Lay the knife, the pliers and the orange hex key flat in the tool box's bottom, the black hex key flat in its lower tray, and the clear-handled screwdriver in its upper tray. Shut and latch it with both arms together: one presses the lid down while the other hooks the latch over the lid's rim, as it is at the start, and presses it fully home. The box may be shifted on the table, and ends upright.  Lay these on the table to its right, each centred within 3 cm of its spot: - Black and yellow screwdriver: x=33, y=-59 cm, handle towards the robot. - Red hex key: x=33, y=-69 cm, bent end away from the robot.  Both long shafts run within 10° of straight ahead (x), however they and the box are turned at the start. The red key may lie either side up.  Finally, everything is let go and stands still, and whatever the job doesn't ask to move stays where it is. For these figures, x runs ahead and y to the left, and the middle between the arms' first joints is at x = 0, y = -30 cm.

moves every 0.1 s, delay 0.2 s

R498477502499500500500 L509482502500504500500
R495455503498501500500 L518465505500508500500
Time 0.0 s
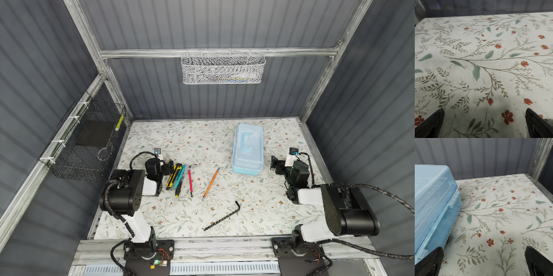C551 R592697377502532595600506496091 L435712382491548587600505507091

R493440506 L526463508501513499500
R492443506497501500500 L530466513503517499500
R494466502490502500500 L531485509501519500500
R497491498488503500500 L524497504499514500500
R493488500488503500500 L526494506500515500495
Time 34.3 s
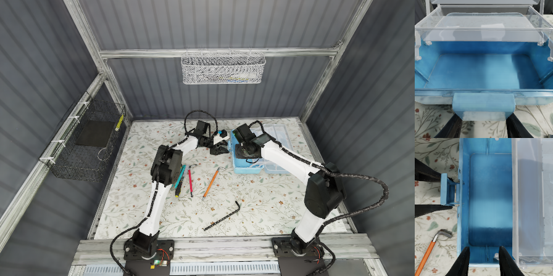C551 R542687377501587549600498501030 L527705396590543499501495400058

R488496472498476497500 L474485505507500499500
R489504475497479497500 L474482505508500499500
R491514474496479496500 L468474503510496500500
R489517476496479496500 L464470497511491502500
R489516477496480497500 L469472495511491503500
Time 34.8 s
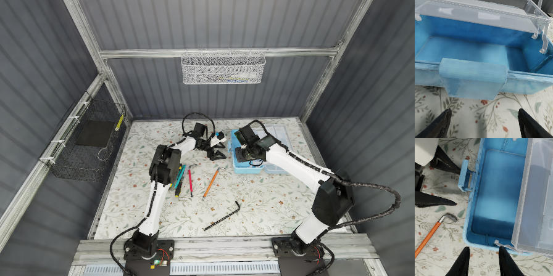C551 R539684370493588547598496521030 L520709393589546496504484401074

R487513476497478498500 L469475499512487505495
R486512475498477498500 L467481502512483507495
R488512478498480498500 L470487504511484508495
R487512477498478498500 L468487506511483509493
R487513476498477498500 L466486507511481509494
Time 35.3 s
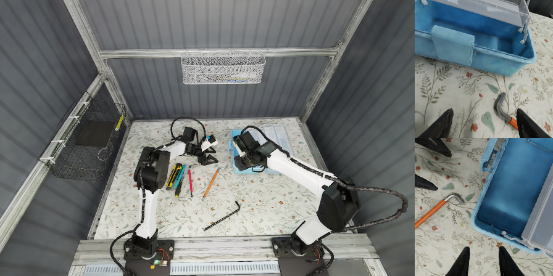C551 R536687361487590541590493544030 L507705381585553505519478404070

R489513478498480498500 L469488506510484508500
R488513476498478498500 L467487506510482509500
R487514475498477498500 L464487506510481510500
R489514477498480498500 L467490504509483510500
R489513475497479498500 L465489505509482510495
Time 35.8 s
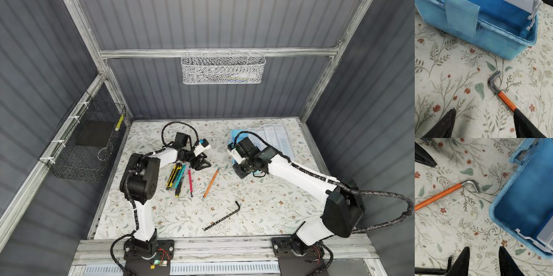C551 R534690355481591537579492561030 L498705375578561516537477410064

R488514474497477498500 L463490504508481511495
R490513476497480498500 L466492503508484510494
R490514473497478498500 L463491503507483511492
R489515472497477497500 L460493500506481512494
R491514474497480498500 L464495499505483511500
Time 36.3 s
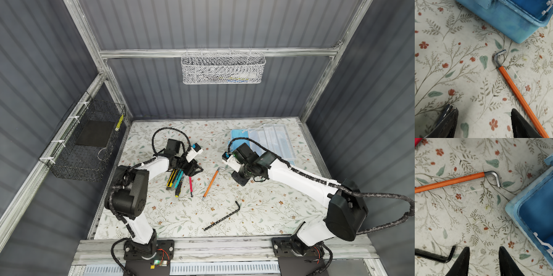C551 R530692347476592530562491578030 L486704368567569528556479420057

R491515473497479498500 L462496497504482512495
R492516471496477497500 L459496497503481513495
R492514474496480498500 L462497498503483512500
R491515472496478497500 L460496496503483513500
R493517469495477497500 L457497493502481513500
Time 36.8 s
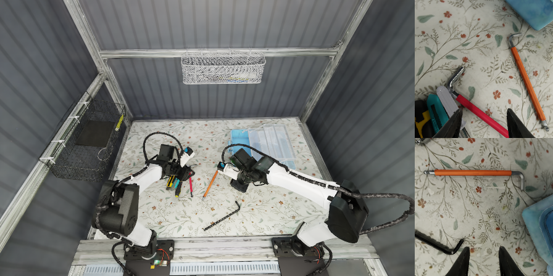C551 R526695339472593522540490591030 L474704360551578536574482435049

R495518471495480496500 L461498495502484512500
R495519469495479496500 L459498493502483513495
R495519467495477495500 L457498492501482514495
R497519470494480495500 L461499493502484513494
R497520469494479495500 L458498492501483514492
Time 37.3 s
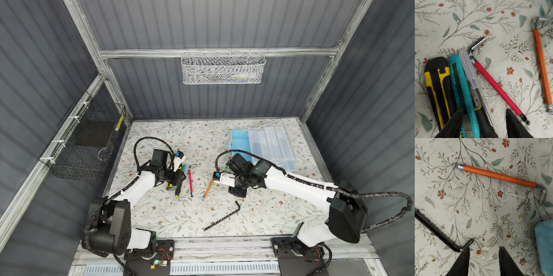C551 R523697332470594516518489598030 L462705353535585539587486452044

R497522467493478494500 L456499489500482515494
R499523469493480494500 L460499492500484513500
R499526465492478493500 L470498498502489511500
R499527463492476492500 L480498505504494509500
R500524468492480493500 L486498508505497507500
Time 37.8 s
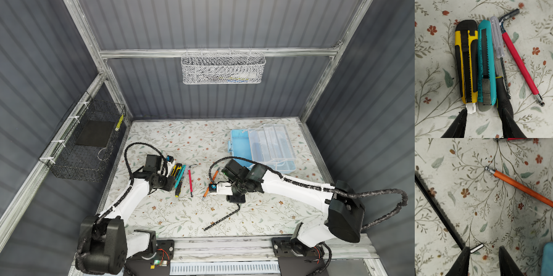C551 R519698325469595509497490599030 L452705346521589540595492468037

R501524469492480493500 L487497510506498507500
R502521471493481493500 L488495511506499506500
R501521470493481493500 L489495512506499506500
R503518474493485494500 L491495511506499505500
R503516478494487495500 L494495510506500504500
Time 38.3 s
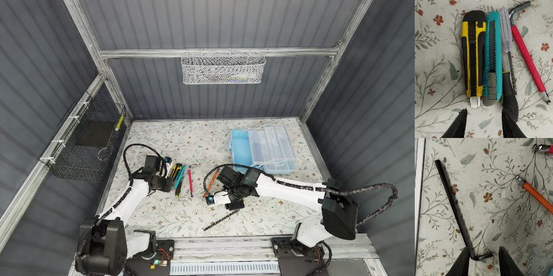C551 R517703316473596499472493596030 L449706345516591539596495473037

R503514480494489495500 L496495509505501503500
R502515479494488495500 L498497505503501502500
R503515479494489494500 L500499502
R502514480494489495500
R502512480494489495500
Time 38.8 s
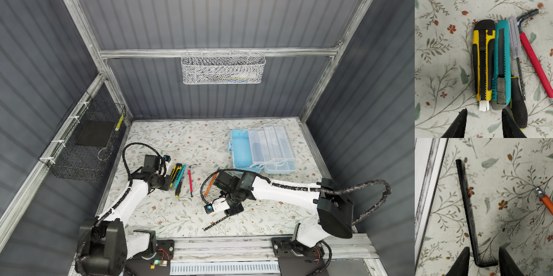C551 R516705313475597496462494592030 L448704348513589543596500472037

R502511482494490496500
R504511485494493496500
R505510487494495496500
R505510488494496496500
R505510488494496496500
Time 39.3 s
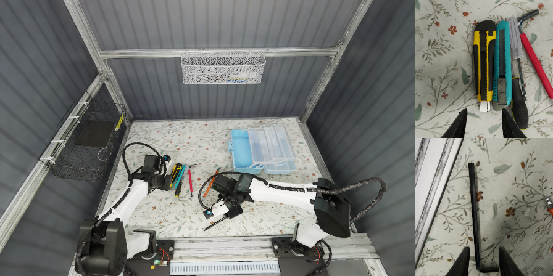C551 R515706310476597494455495589030 L448704348512589544596500472037

R505510488494497496500
R505508490495497496500
R504505493497498497500
R503502496
R501501498
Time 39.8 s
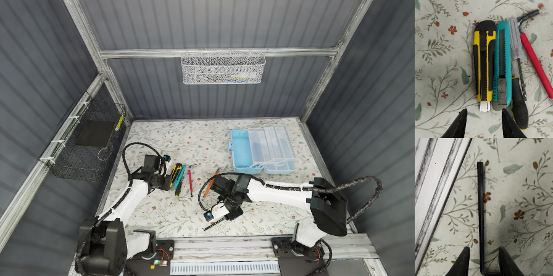C551 R516708308479597489452500588030 L448704348512589544596500472037

hold
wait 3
R500510501
R499517501
R499522501
R501519500
